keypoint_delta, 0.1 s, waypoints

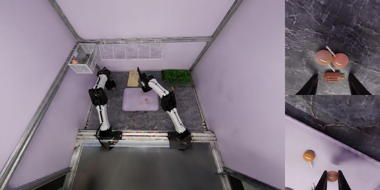R 23 813 441, -6 99 9, 88 1 47, 20. L -361 834 488, 0 100 -2, 83 1 56, 51. Camera 850, -2 90 44, 100 3 0

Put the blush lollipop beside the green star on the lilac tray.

R500530501510501492500501488 L501519499504501497496499493
